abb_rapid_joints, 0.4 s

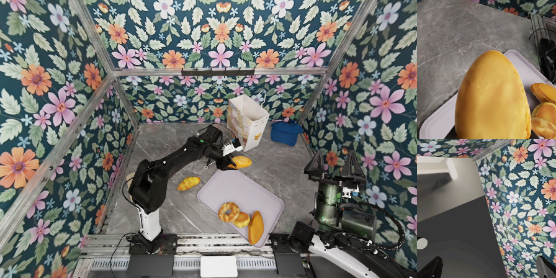R joints 51 17 26 46 51 67, 167 -310 456, 83 -22 52, 56 28 -78, 93. L joints -35 107 85 -35 47 29, 298 -56 191, -12 -80 -58, -96 -5 27, 49. Camera -115 62 881, 63 0 -77, -1 -100 -1
T_ROB_R: MoveAbsJ [50.5,17.2,26.0,46.4,51.0,67.3], vmax, fine, tool0;
T_ROB_R: g_MoveTo 93.5;
T_ROB_L: MoveAbsJ [-34.9,107.0,85.5,-35.0,46.8,28.6], vmax, fine, tool0;
T_ROB_L: g_MoveTo 49.2;

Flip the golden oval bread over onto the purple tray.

T_ROB_R: MoveAbsJ [50.4,17.9,26.1,46.1,50.5,67.1], vmax, fine, tool0;
T_ROB_R: g_MoveTo 94.2;
T_ROB_L: MoveAbsJ [-33.8,122.6,97.8,-50.7,48.7,63.1], vmax, fine, tool0;
T_ROB_L: g_MoveTo 46.1;
